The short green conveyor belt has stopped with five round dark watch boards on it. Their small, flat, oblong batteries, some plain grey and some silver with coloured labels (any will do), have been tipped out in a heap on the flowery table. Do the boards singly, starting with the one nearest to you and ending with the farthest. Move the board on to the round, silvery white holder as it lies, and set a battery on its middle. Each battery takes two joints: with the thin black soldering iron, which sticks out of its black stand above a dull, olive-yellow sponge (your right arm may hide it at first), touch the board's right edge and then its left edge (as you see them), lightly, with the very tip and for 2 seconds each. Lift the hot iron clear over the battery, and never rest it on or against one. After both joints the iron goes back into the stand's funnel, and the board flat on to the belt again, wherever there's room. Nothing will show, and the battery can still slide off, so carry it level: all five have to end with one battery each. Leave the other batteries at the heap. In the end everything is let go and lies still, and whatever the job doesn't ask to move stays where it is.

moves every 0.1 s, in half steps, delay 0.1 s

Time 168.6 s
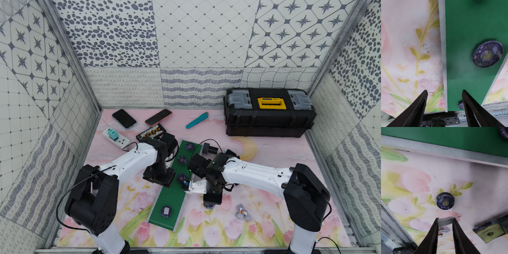C550 R522707332501600499517501598022 L471704343497600498594503465060

R494522494497494497500 L501494498
R494518492497494497500
R496516492499494497500
R496516492497496497500
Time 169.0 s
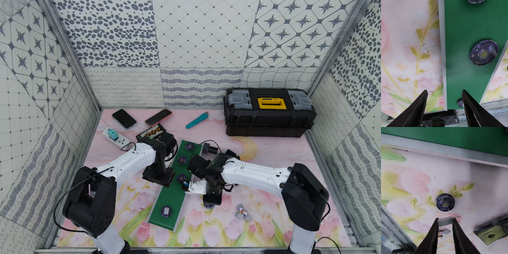C550 R521708332501600499517501599022 L471703343498600498594501465060

R496516492497496497500
R496512492
R497506497
hold
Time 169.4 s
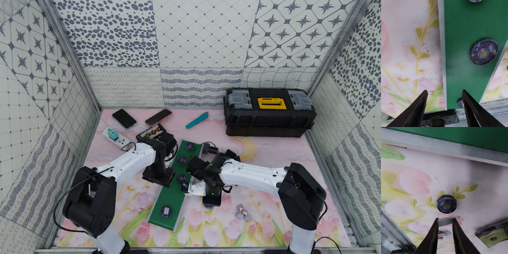C550 R521710331503600498516502599022 L471703343498600498594501465060

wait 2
R502510507
R505516512
R508520513
R509522511
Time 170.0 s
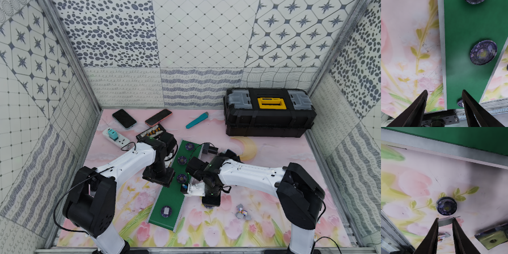C550 R521711331502600498514502599022 L471702343498600498594501465060

R508522509
R506518506
R505518504
R504516501
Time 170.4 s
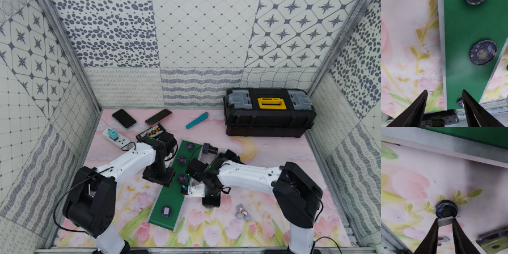C550 R521714332502600498513502599022 L471702343498600498594501465060

R503516499
R503512499
R504508501
R505504504
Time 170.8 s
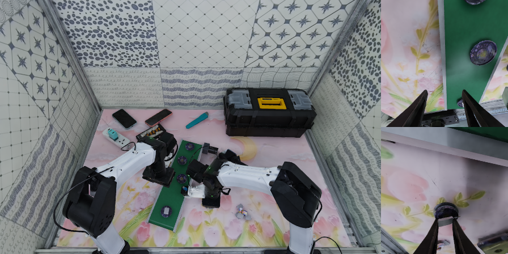C550 R521716332502600498513502599022 L471702343498600498594501465060

R506504502
R506504502
R506504500
R504502499
hold
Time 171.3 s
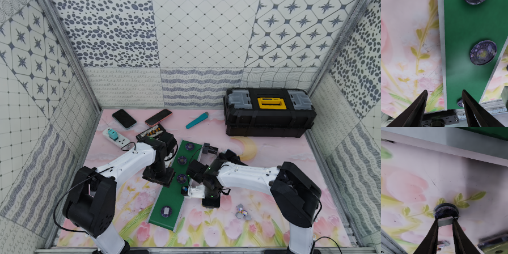C550 R521716332502600498513502599022 L471702343498600498594501465060

hold
hold
R500500500500500500516
R500500500500500500516
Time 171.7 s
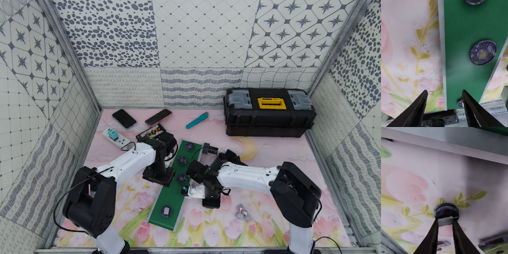C550 R521717331503600498514502599024 L471702343498600498594501465060

R500500500500500500510
hold
hold
hold
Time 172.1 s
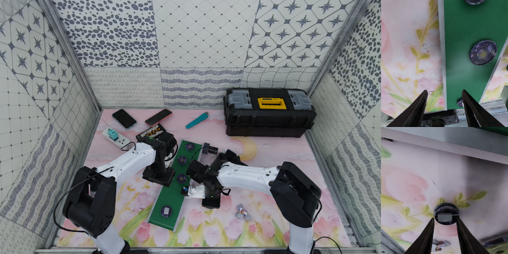C550 R521717331503600498514502599037 L471702343498600498594501465060

R500484500
R500470500
R502454501
R499436504
R503430516503508503500
R513426525505516506500
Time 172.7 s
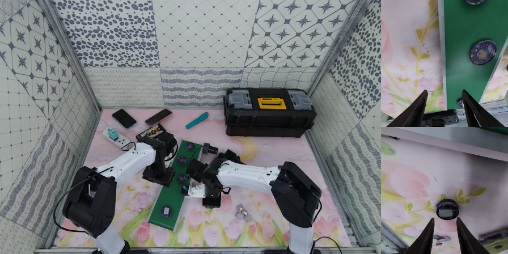C550 R522714331505600496514503599037 L471702343498600498594501465060

R530424543506532506500
R541420555506542506500
R545418563508548509500
R547418563508548509500
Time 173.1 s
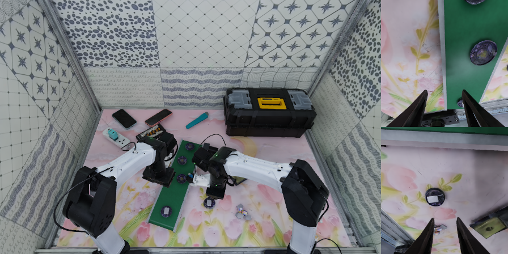C550 R527706339503600497531502595037 L471702343498600498594501465060

R548418559508550507500
R547418559508550507500
R547418557508550507500
R549418557508550507500
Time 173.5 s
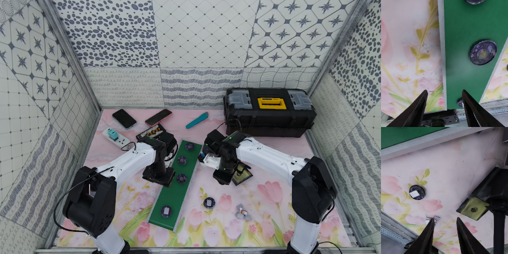C550 R535698349500600499555501583037 L471702343498600498594501465060

R548420553508550507500
R547424550508550507500
R544436539506550506500
R542444532505550506500
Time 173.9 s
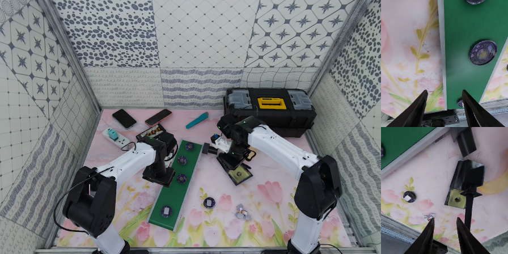C550 R544688359497600503576500566037 L471702343498600498594501465060

R528460517503536503500
R529470509503530503500
R529476503505526504500
R533478502505524504500
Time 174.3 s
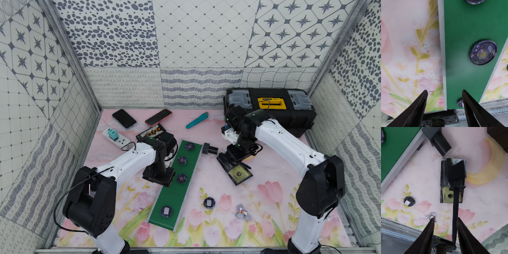C550 R549685363497600504587501549037 L471702343498600498594501465060

R534476500507522504500
R525472501509518505500
R517474499509514505500
R512478495509512505500
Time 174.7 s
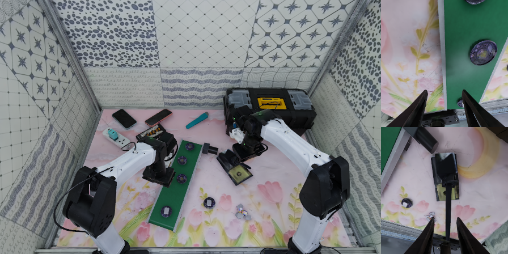C550 R555685363498600504592501539037 L471702343498600498594501465060

R511482491510510503500
R511484491510510503500
R509480497511508504500
R507478504511506504500
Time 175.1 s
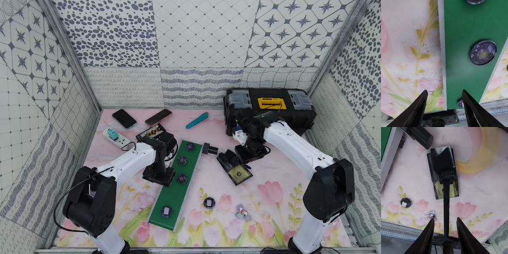C550 R557686360498600503594501534037 L471702343498600498594501465060

R502476507511504504500
R500476508510502503500
R500476506510500503500
R500478506510500503500
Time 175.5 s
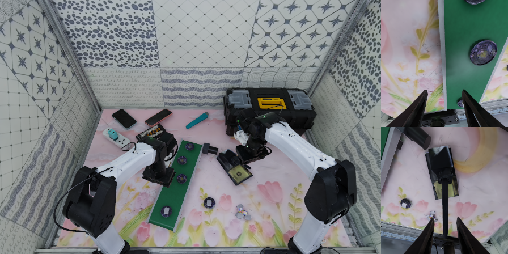C550 R557686360498600504595501533037 L471703343498600498594501465060

R500478506510500503500
R501484504508500502500
R499492502
R499500502
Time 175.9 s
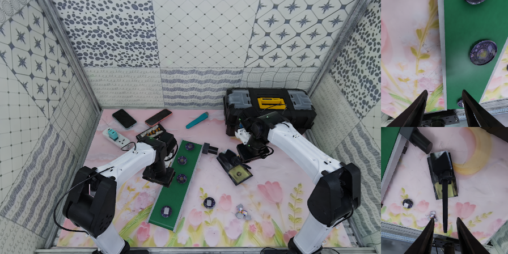C550 R557683360496600508595501533037 L471703343498600498594501465060

hold
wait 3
R498522508
R495540515
R495558515
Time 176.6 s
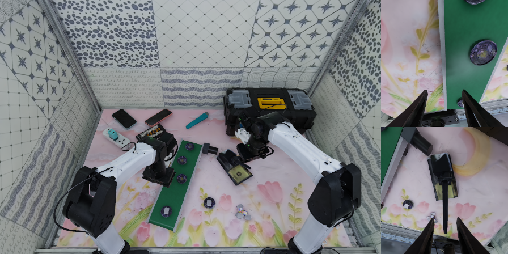C550 R557683361495599509595502533037 L471703343498600498594501465060

R496564513
R496564511
R494554513
R496540511
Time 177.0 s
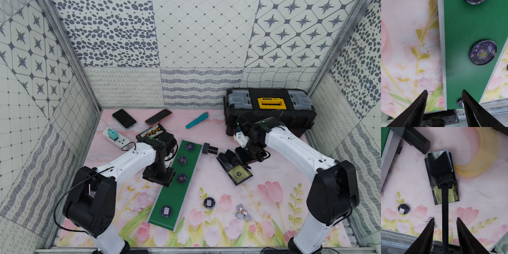C550 R557690362495600509595501532037 L471703343498600498594501465060

R497536510
R498534506
R499536502
R500538500
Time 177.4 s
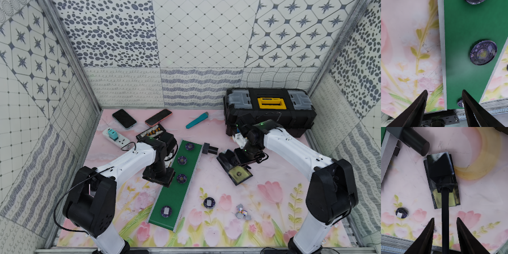C550 R556693363495599510595502532037 L471703343498600498594501465060

R500538500494502498500
R500538500494502498500
R499532502
R500526500
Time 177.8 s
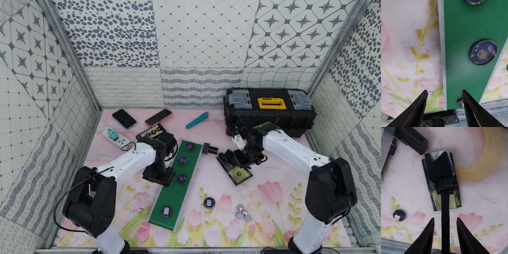C550 R556696363495599510595502532037 L471703343498600498594501465060

R500522500
R503520499
R503520497495500496500
R503518497
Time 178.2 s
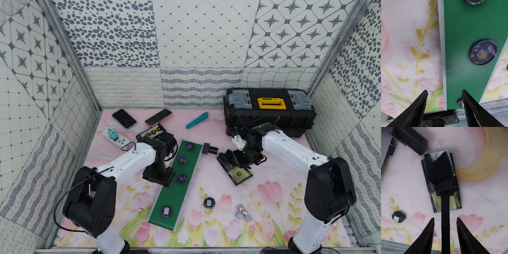C550 R556698364495599510595501532037 L471703343498600498594501465060

R501510496
hold
hold
hold
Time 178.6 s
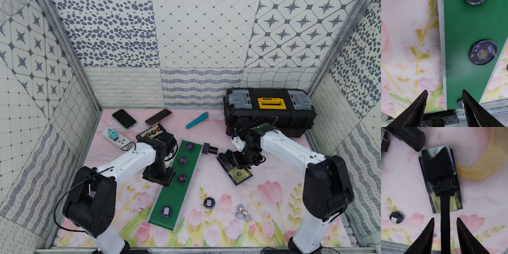C550 R556699363496600508595501532037 L471703343498600498594501465060

R498500499500500500463
R498500499500500500463
R498500499500500500485
R500500500500500500487
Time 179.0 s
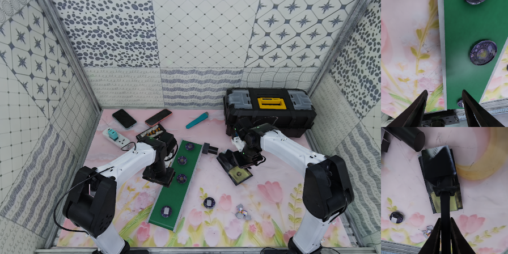C550 R556699363496600508595501532014 L471703343498600498594501465060

R500500500500500500487
R500500500500500500487
R501494498
R504490495
R506484489
R507476483
R509468478
R512460470
R513454466
R513454466
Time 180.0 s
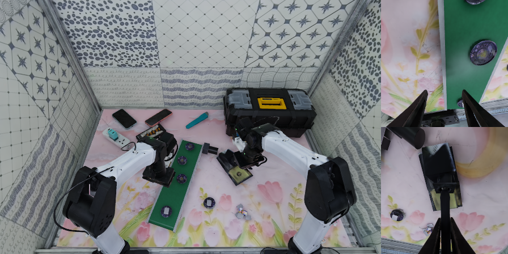C550 R557698361496600508595501531014 L471703343498600498594501465060

R515448461
R517442453
R521430441
R523424434
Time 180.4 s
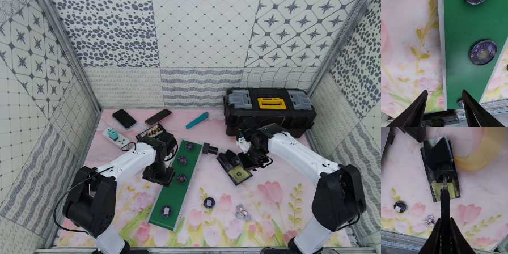C550 R559692356496600508595502531014 L471703343498600498594501465060

R509430423
R497438415498498499490
R474462410496496501490
R463478413
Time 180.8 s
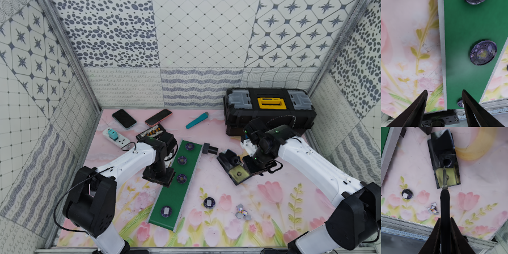C550 R559682346495600508595502532014 L471703343498600498594501465060

R453490416495500503490
R468490442
R469494446499506502490
R462498442499506504490
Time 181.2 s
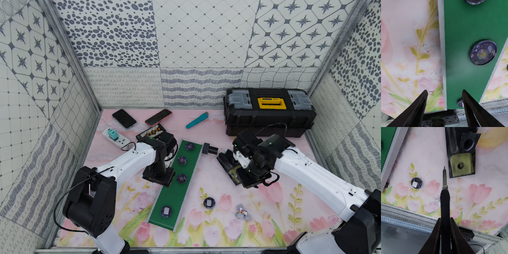C550 R552682335495600505594503534014 L471703343498600498594501465060

R449504429
R464500449501504504490
R464502453502506507490
R460506454503506509490
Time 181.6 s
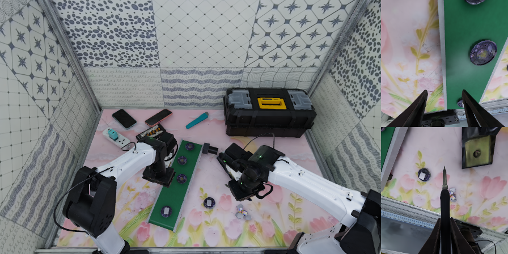C550 R545684325496600502594503535014 L471703343498600498594501465060

R454510448503504509490
R458506455503502509490
R464502468503506509490
R469502473503506509490
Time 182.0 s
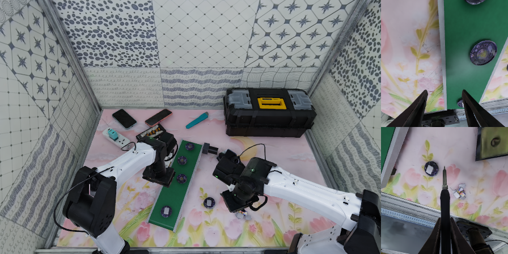C550 R540688317495600501593504535014 L471703343498600498594501465060

R472502475502504507490
R478502478502502507490
R480500483500502506490
R483500486
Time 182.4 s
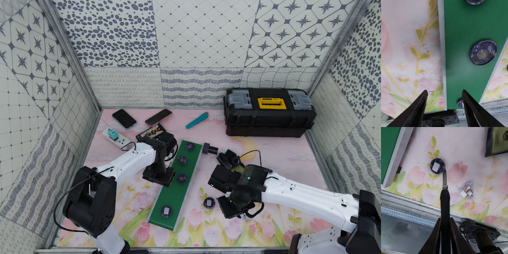C550 R536689313493600502594506534014 L471703343498600498594501465060

R488504492499500502490
R492510493499500497490
R495512496
R497510495497498497490
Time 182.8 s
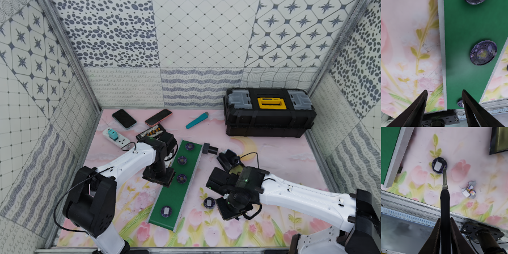C550 R535691312494600501594506533014 L471703343498600498594501465060

R499508497
R497504497
hold
R499498497
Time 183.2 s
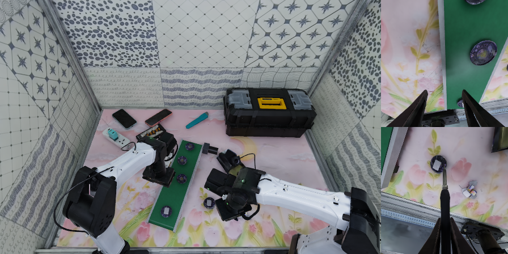C550 R535692312495600500594505533014 L471703343498600498594501465060

R499498497
R499498497
R499498497
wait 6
R500500500501500498490
R500502500
R500506500499500496490
R502510501498500493490
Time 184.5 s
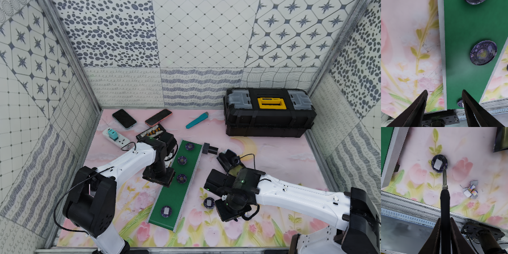C550 R534692311495600500594505534014 L471703343498600498594501465060

R502516501496502492490
R501518503497502491490
R501516503496502492490
R501514503498502493490
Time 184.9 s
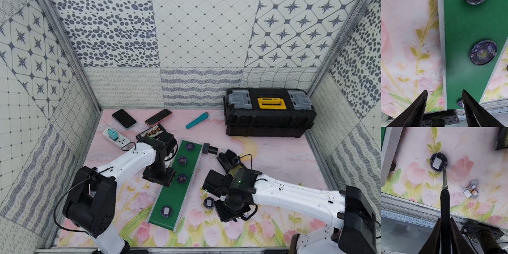C550 R534694311498600498594503534014 L471703343498600498594501465060

R501510503
R499506502
R501506503
R501506503
R501506503
R501506503
R501504503
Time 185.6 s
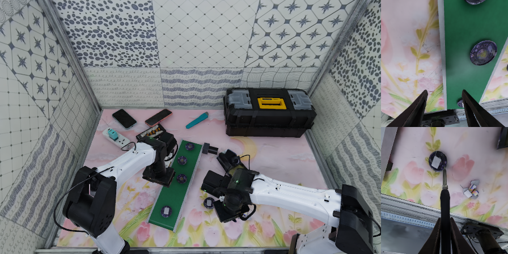C550 R534695311499600497594502534014 L471703343498600498594501465060

hold
hold
hold
hold
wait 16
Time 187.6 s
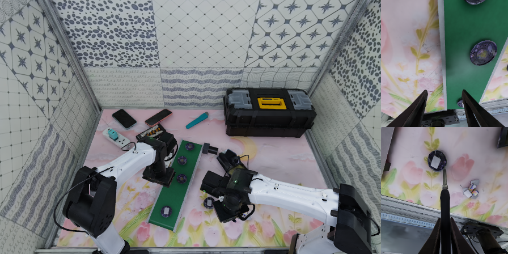C550 R534696311500600497594501533014 L471703343498600498594501465060

hold
R496498499
R497498497
R497498497
R497498497
R497498497
R497498497
R497498497
R497466497
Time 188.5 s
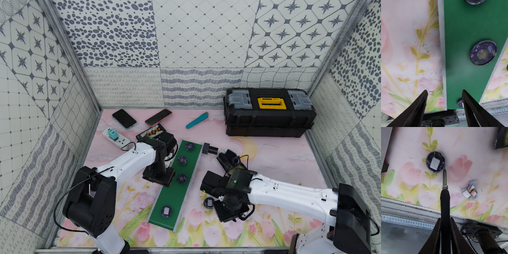C550 R535696312501600498594500533014 L471703343498600498594501465060

R497434495
R499424496
R507434492
R517460486495498494490
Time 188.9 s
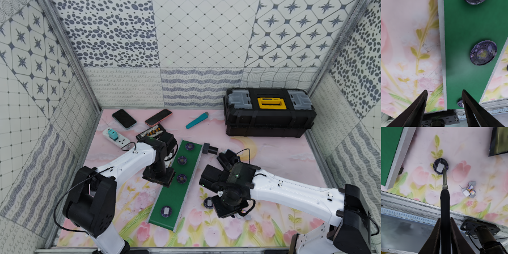C550 R532687313498600499594502533014 L471703343498600498594501465060

R519474487495498494490
R503488490498498499490
R487498494502496507490
R469508499506492514490
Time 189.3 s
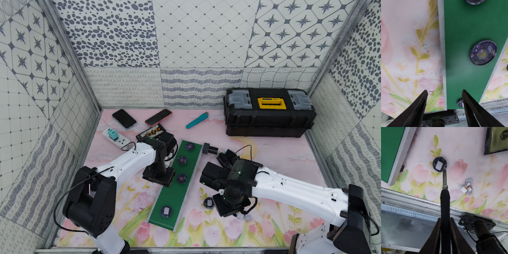C550 R533684312499600498594501533014 L471703343498600498594501465060

R456514499510490520490
R459518498510490520490
R469520499505492512490
R477518501503496505490
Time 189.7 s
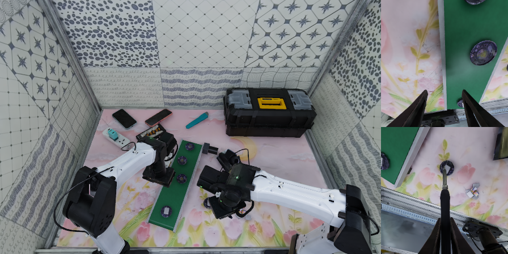C550 R528687312494600501593506536014 L471703343498600498594501465060

R483518501500496500490
R488522498
R492524498497496495490
R495522496497496495490
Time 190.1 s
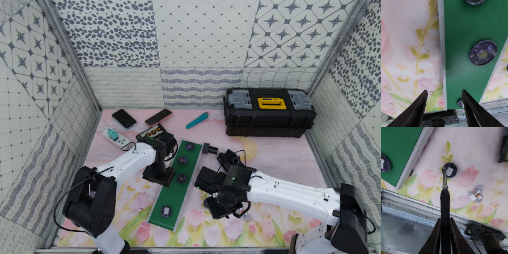C550 R526689313493600501593506536014 L471703343498600498594501465060

R497520495497496495490
R497520495497496495490
R498518493497496495490
R500516494497496495490
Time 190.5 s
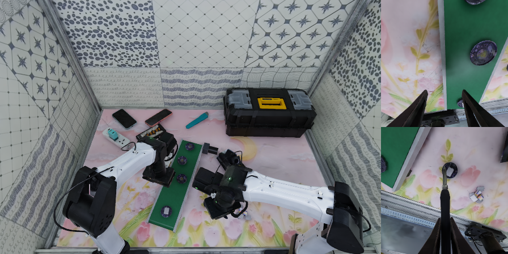C550 R526691313495600500593505536014 L471703343498600498594501465060

R500512494
R500508494
R500508494
R500508494
R500506494
